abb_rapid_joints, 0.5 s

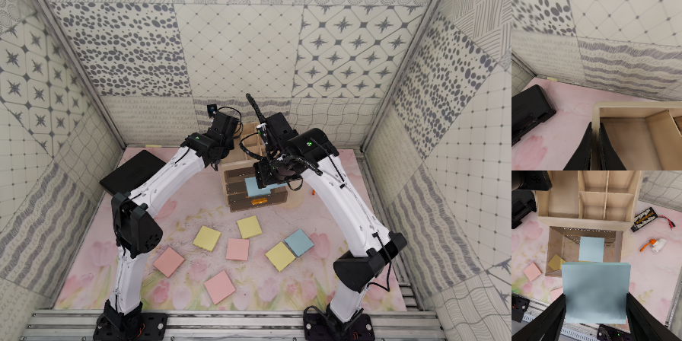R joints 36 100 125 -88 8 17, 321 -107 318, 44 15 -89, 28 -96 -2, 73. L joints -34 125 129 -44 -40 -27, 531 80 273, 83 20 -52, 22 -97 -1, 9. Camera -114 -55 872, 64 0 -77, 0 -100 1
T_ROB_R: MoveAbsJ [35.8,100.3,125.3,-87.8,8.4,16.9], vmax, fine, tool0;
T_ROB_R: g_MoveTo 73.5;
T_ROB_L: MoveAbsJ [-34.1,124.7,128.6,-44.4,-40.0,-27.3], vmax, fine, tool0;
T_ROB_L: g_MoveTo 9.5;

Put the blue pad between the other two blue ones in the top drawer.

T_ROB_R: MoveAbsJ [36.2,111.1,123.3,-76.8,10.1,21.0], vmax, fine, tool0;
T_ROB_R: g_MoveTo 32.4;
T_ROB_L: MoveAbsJ [-34.4,124.7,128.6,-44.3,-39.9,-27.2], vmax, fine, tool0;
T_ROB_L: g_MoveTo 3.5;
